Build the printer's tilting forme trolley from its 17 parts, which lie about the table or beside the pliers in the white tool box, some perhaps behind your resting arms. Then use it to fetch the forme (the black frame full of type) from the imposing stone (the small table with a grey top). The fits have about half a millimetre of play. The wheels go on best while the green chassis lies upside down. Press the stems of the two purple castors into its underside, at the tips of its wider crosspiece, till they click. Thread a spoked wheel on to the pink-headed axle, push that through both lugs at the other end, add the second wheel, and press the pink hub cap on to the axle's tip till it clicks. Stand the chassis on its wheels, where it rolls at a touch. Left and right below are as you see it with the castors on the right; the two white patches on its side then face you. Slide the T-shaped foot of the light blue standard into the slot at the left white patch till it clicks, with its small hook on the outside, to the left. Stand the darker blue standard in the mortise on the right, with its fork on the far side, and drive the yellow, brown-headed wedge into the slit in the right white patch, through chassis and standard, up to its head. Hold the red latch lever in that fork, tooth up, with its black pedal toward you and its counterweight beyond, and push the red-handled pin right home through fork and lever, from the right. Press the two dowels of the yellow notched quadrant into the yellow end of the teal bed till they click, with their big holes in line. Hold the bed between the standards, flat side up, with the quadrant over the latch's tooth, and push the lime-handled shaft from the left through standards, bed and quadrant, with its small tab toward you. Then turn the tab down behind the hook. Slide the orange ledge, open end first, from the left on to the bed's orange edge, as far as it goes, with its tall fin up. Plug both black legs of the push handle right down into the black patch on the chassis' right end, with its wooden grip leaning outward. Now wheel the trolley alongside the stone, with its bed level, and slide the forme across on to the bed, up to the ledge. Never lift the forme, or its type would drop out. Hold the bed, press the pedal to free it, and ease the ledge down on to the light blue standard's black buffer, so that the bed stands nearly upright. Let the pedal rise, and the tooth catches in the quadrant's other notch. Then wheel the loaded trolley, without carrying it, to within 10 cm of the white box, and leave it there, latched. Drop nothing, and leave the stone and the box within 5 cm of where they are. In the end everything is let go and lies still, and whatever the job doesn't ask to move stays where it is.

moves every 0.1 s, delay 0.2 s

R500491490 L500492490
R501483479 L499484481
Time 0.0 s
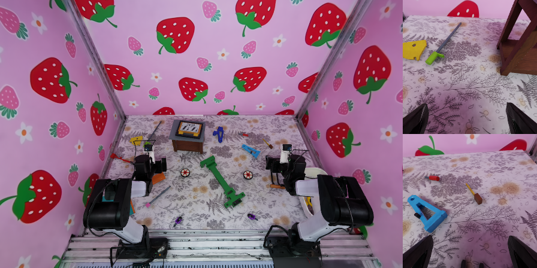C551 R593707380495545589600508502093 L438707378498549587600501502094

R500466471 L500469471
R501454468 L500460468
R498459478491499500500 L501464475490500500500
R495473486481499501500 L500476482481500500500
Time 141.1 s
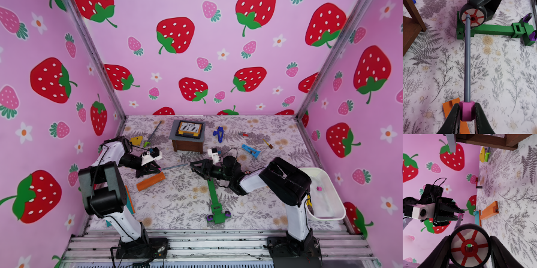C551 R486692358406510532513599508049 L448694352572569510518495402017

R500494502
R501497501
hold
hold
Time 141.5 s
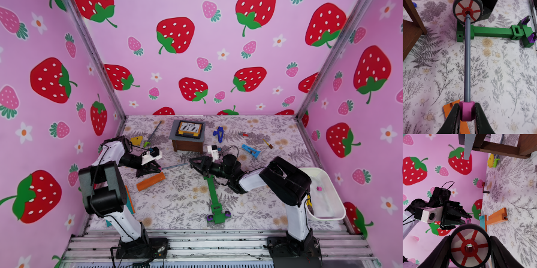C551 R485688360406505534509599511049 L449694353573568510517495402017

hold
R499500499
R497499498
R497499498
R498499498
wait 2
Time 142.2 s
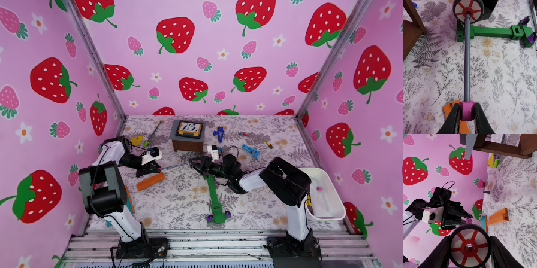C551 R485687360406505535509599511049 L449694353573568510517495402017

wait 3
R499499500
hold
R498499500
R497499500
R496499500
R495500499
R494501499
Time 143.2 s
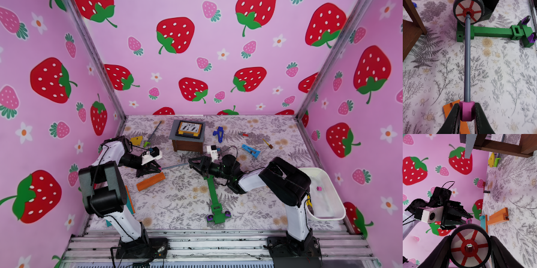C551 R484687360406505534509599511049 L449694353573568510517495402017

R493503500
R492504500
R493503499
R494503499
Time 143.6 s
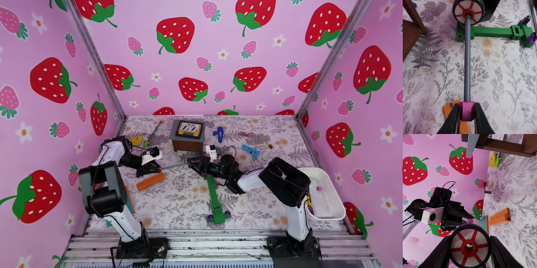C551 R483687360407505535510599511049 L449694353573568510517495402017

R496502499
R496501499
R496501499
R497501499
R498501499
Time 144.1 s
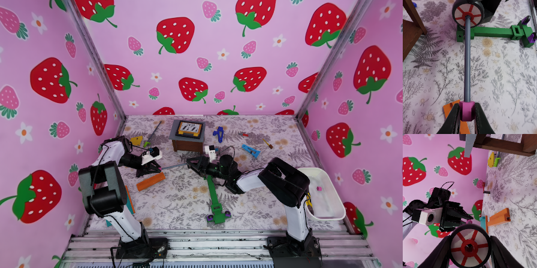C551 R482687360407506535510599510049 L449694353573568510517495402017

hold
hold
hold
hold
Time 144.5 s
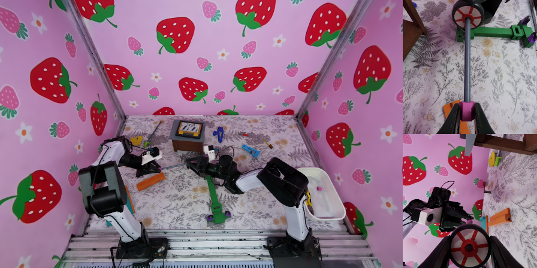C551 R481687359406505535510599511049 L449694353573568510517495402017

hold
R501501500
R502500501500499499490
R500500500
R497501499
R496501499
R494501499
R492501498
R490501498
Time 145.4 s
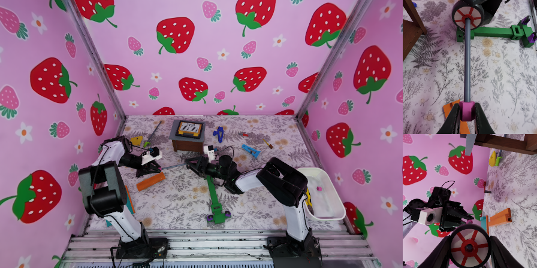C551 R481687359406505535509599511049 L449694353573568510517495402017

R492500498
R495500499
R497500500
R498500500
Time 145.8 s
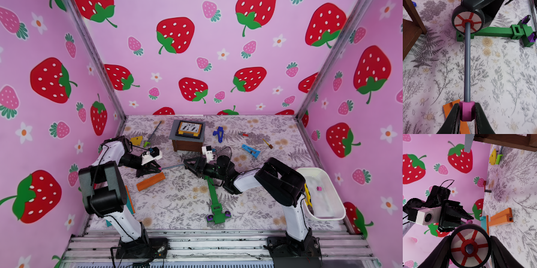C551 R479688359406505534509599511049 L449694352572568510517495402018

R498500500
R498500500
R498499500
hold
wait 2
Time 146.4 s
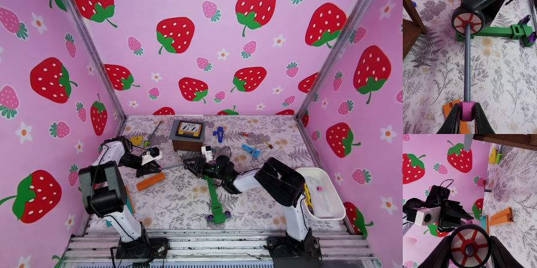C551 R478688359406506534510599511049 L449694352572568510517495402018

hold
hold
R495500499500500500509
R489501498
R486501498
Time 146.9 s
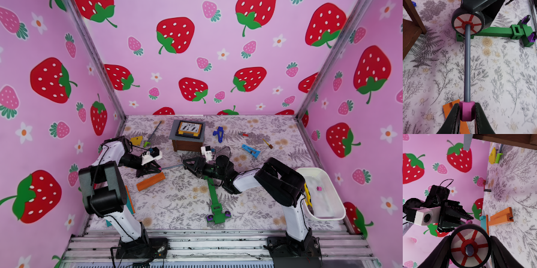C551 R478688359406506534510599510049 L449694352572568509517495402018

R485502497
R489502498
R490502499
R491503499
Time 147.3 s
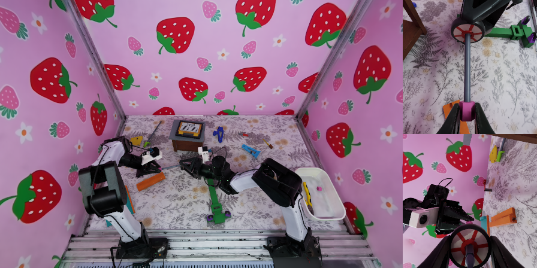C551 R474688358406506534510599511049 L449694352573568510517495402017

R491503499
R491502498
R493502499
R496502499
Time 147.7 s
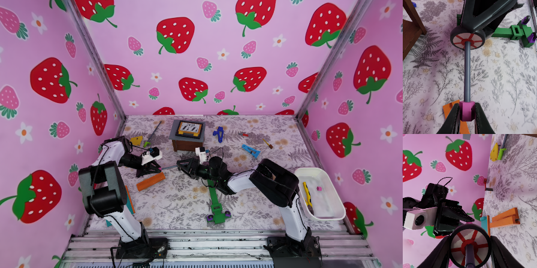C551 R471689358406506534510599511049 L449694352573568510517495402018

R498502500
hold
hold
hold
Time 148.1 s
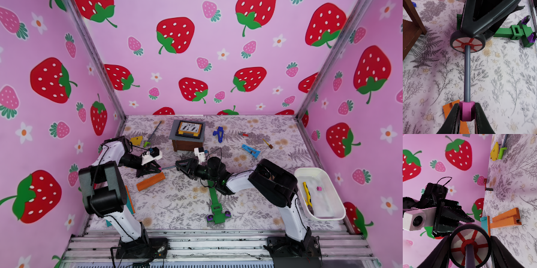C551 R470689357406506534511599511049 L449694352573568510517495402018

hold
hold
hold
hold
hold
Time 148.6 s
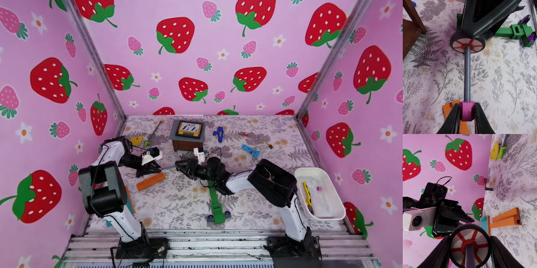C551 R469689357406506534510599511049 L449694352572568509517495402018

hold
R501500500500500500516
R501500500500500499516
R501500500499500499509
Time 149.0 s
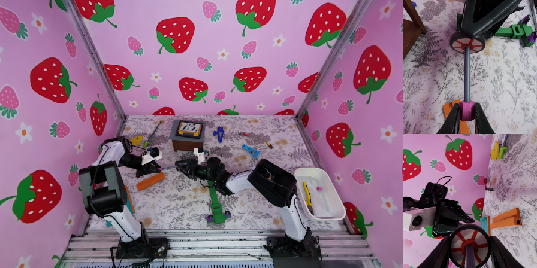C551 R469689357406506534510599511052 L449694352572568510517495402018

hold
hold
hold
hold
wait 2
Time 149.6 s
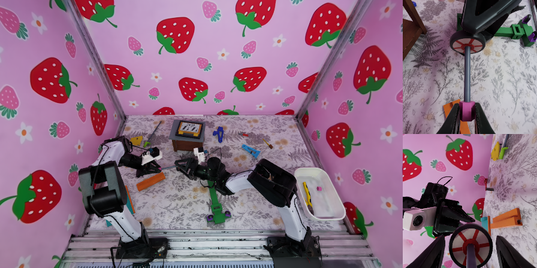C551 R469689357406506534510599511064 L448694353572568510517496402018

R501498500
R501497501
R501496501
R501496501
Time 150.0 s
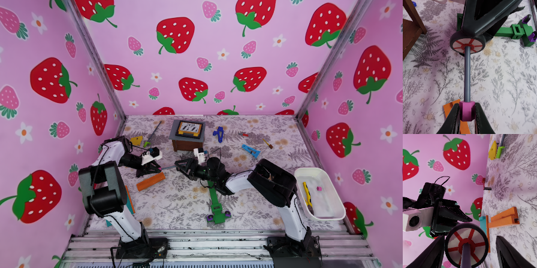C551 R469690357406507534511599510064 L448694353572568510517496402018

R515495503 L501502501
R530493506 L501506501500500501490
R527494504 L501506501
R529497507501501498500 L501508502501500502490
R526500505501501496500 L501509503
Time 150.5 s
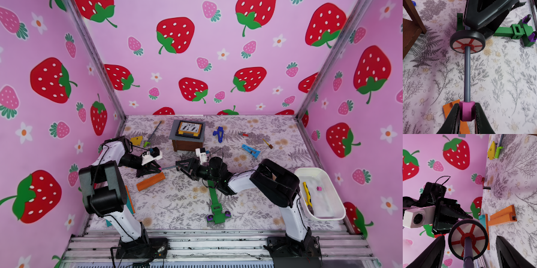C551 R473689358406508534512599509064 L449695352572568509517495402018

R518511499500502489500 L500511503501499503490
R507518498499504484500 L500512504501499504490
R502526497498505479500 L499513504502499504490
R501531498498507475500 L499512505502500504490
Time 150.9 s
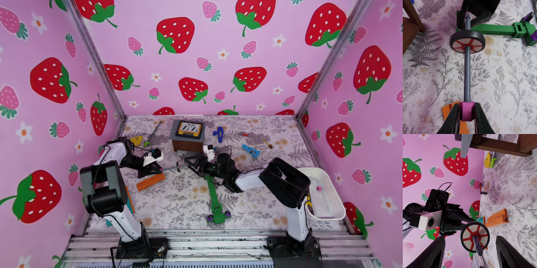C551 R480688360408512537516598508064 L450697353572569509518495402018

R502529497499506474500 L499512505503500504490
R505526497501506473500 L499512506503500504490
R509524496502506473500 L500514505502499504490
R512524494502505473500 L500514506503499505490
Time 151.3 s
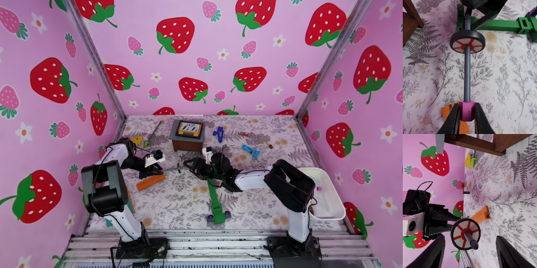C551 R480694359414531540536593504064 L450700353570571510518496402018

R514522492502504473500 L500516507503499505490
R516520492502503474500 L500516507503499505490
R518517491503503474500 L500517508504498505490
R520516490504502473500 L500518508504498505490
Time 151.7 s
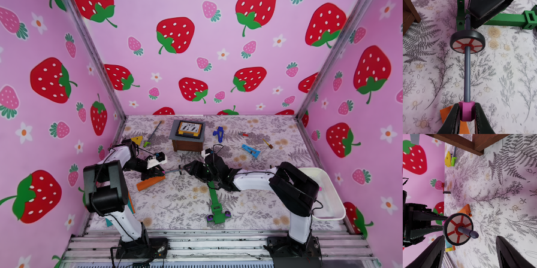C551 R482699356425550543556583503064 L451704353568573511518497402018

R523514488504501472500 L500516509504498505490
R526512487504500471500 L499514510504499505490
R529511487504499471500 L500512510504499505490
R531511487505498471500 L501512508504499504490
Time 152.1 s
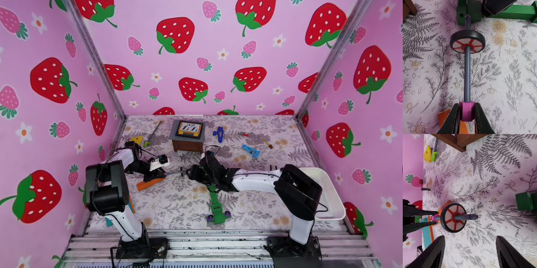C551 R486703353438565545573568504064 L452709354565575512519499402018

R532510487505498472500 L502511507504499503490
R533508487505497472500 L503510507504499503490
R533506487505497472500 L504509508503499502490
R533505487505496473500 L505508508503499502490
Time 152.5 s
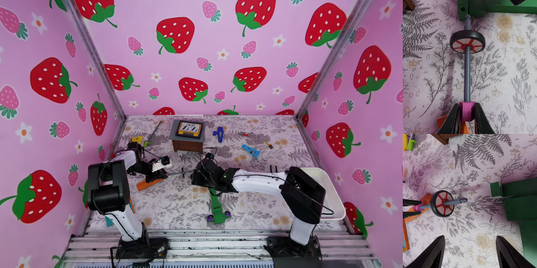C551 R492705348454576546587549507064 L453713355564576513520501402018

R532506489505496474500 L505507508503499502490
R531507490505496476500 L504506507503499502490
R528507493504496478500 L503505507502499502490
R524505494504496481500 L502505507
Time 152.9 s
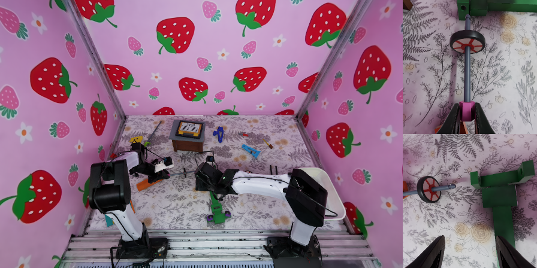C551 R499706344469583547595528512064 L455715355563576514520502402018

R520503496504497484500 L501504506
R517502497504497486500 L501504505
R516501497504497487500 L501503505503499501490
R515501497504497488500 L501504505
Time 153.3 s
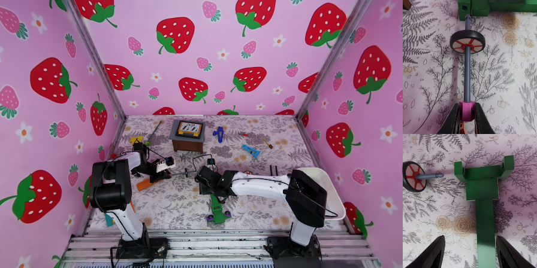C551 R505708342480586547598514515064 L457716356563576514520501402018

R515501497503497488500 L501503505
R513501498503498490500 L501502506
R511500499502498492500 L500501505
R509500500502499493500 L499501504
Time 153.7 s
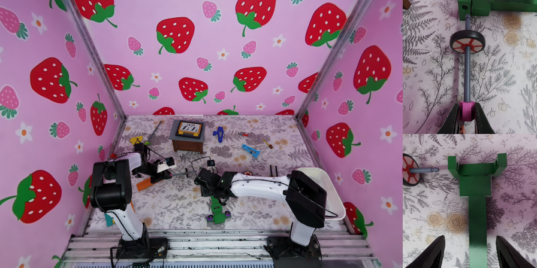C551 R507709341485586548598507518064 L457717356563576514520502402018

R507499500502499494500 L499501504
R507499500502499495500 L499501504
R506499500502499495500 L499501504
R504499500502499496500 L499500503
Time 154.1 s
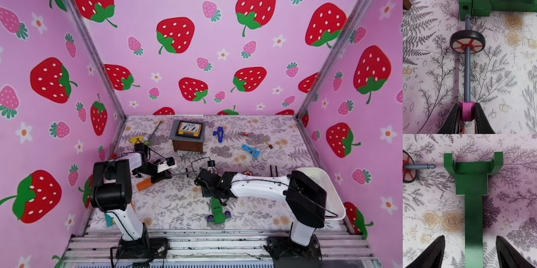C551 R509709340487587549598504518064 L457717357563576515521502402018

R503499500501499497500
hold
hold
hold
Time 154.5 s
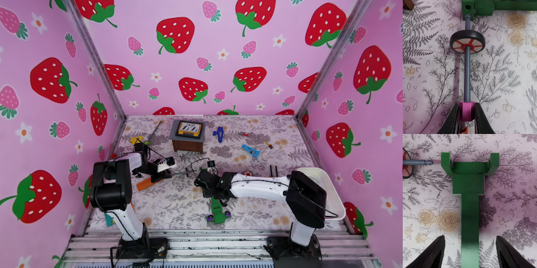C551 R510709340490586550598500520064 L457717357562577516521504402018

hold
hold
R499503502500501501495
R499506503500501501495
R499508505500501501495
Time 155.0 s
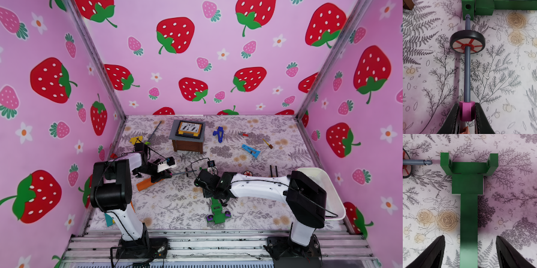C551 R510709340490586550598499520064 L457717357562577516521504402018

R499511506500501501495
R500512505500500500495
R500516504
R501519504
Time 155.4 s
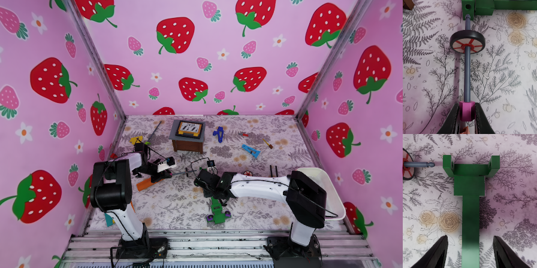C551 R509708341489586551598501520056 L457717357562577516521504402018

R503522504
R504525504498501498500
R505524502498501497500
R505525501498501497500
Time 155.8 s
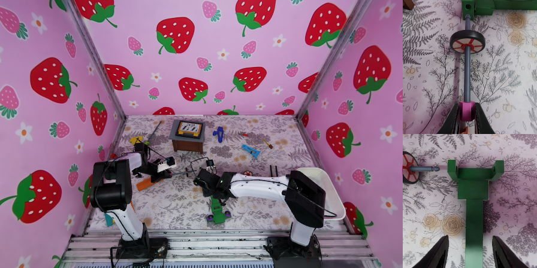C551 R508709342487585552598502521055 L457717357562577516521504402018

R505525501498501497500
R505526502498501498500
R506527502498501497500
R506525502498501497500
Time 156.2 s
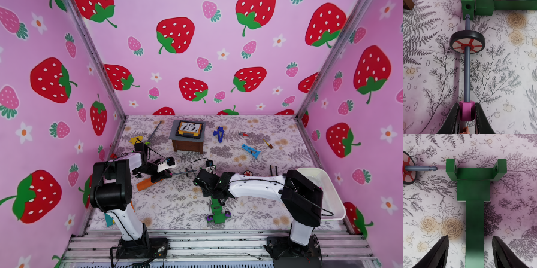C551 R507711343488585552598502521055 L457717357562577516521504402018

R506525502498501498500
R506525502498501498500
R506526502498501498500
R505527502498500497500
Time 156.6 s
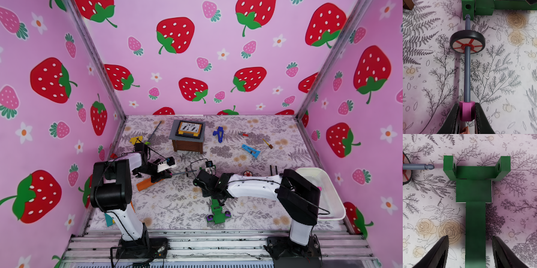C551 R507713343488585552598502520055 L457717357562577516521504402018

R506524501498500497500
R506522500497500497500
R507519499497501498500
R507518499497501498500
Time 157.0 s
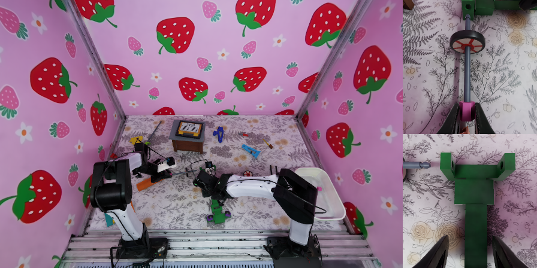C551 R507716344488585552598501520055 L457717357562577516521504402018

R506518498497501498500
R507518498497501498500
R506516498497500498500
R503510498
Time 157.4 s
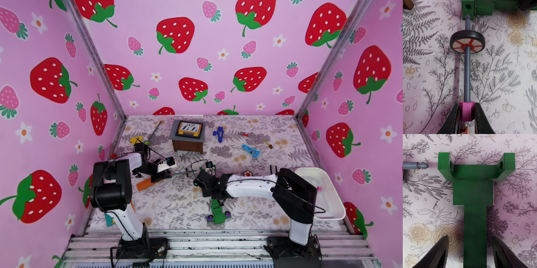C551 R508717345489585552598501520055 L457717357562577516521504402018

R499504499
R498501499
hold
hold
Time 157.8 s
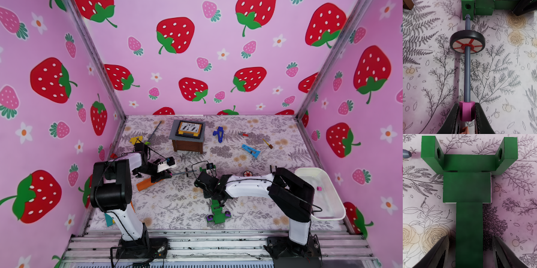C551 R509720344490586550598500520055 L457717357562577516521504402018

R501500499500500499460
R501500499500500499460
R501500500500500499465
R501500500500500500473
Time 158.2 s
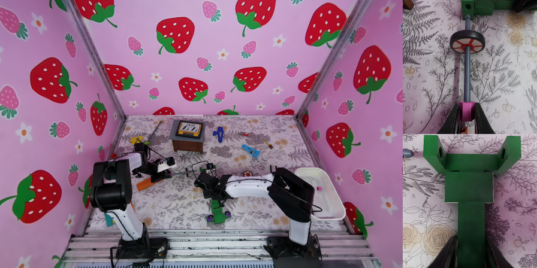C551 R509720344490586550598500520028 L457717357562577516521504402018

R501500500500500500473
R500500499500500500473
L503500500
L506500501
L508501502
L508501503
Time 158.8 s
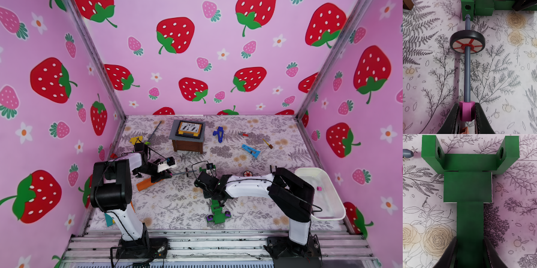C551 R509720344490586550598500520028 L458717357562577516520504402018

L506501504
L505501504
L504501503
L505501503
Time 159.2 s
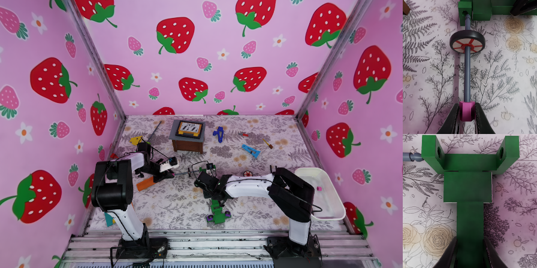C551 R509720344490586550598500520028 L460717357563577515520503402018

L506501503
L508501504
L507501502
L504501501
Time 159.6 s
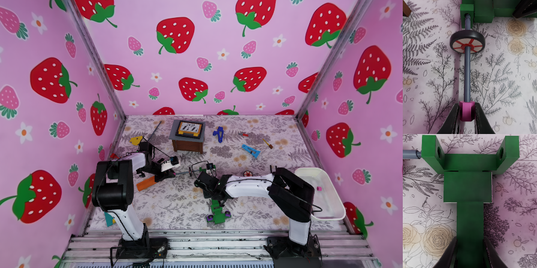C551 R509720344490586550598500520028 L462717358562577515520503402017

hold
hold
hold
L506501501
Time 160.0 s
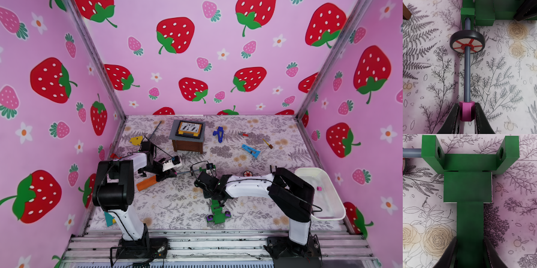C551 R509720344490586550598500520028 L463717359562577516520504402017

L512501502
L516500503
L517500503
L517501503
L517501502
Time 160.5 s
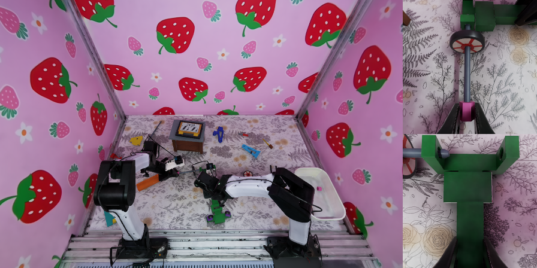C551 R509720344490586550598500520028 L467717359562577516520504402017

L518501503
L518501503
L518501503
L516501503
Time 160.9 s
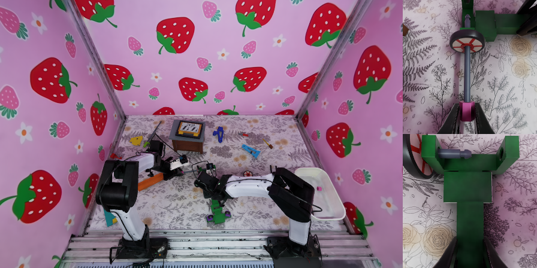C551 R509720344490586550598500520028 L472717360561577516520505402017

L514501502
L511501502
L509501502
L509501502
